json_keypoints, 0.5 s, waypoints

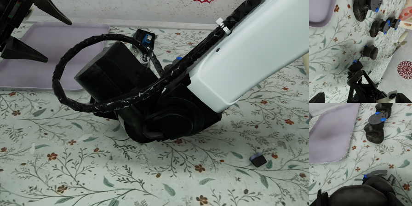R 261 94 92, 85 28 -44, 11 -92 -37, 66. L 322 222 171, 18 -73 -66, 33 -59 74, 82. Camera -141 37 413, 76 -2 -65, -1 -100 3
{"right": {"points": [158.3, 60.2, 145.6, 255.7, 133.2, 108.0, 265.3, 54.0, 76.7]}, "left": {"points": [299.9, 309.3, 250.6, 338.7, 192.4, 208.3, 304.8, 252.2, 133.6]}}

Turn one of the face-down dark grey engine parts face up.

{"right": {"points": [171.2, 24.0, 171.8, 276.9, 84.8, 165.4, 286.2, 49.0, 139.3]}, "left": {"points": [307.4, 272.8, 218.5, 338.8, 148.4, 202.8, 269.8, 176.0, 141.5]}}
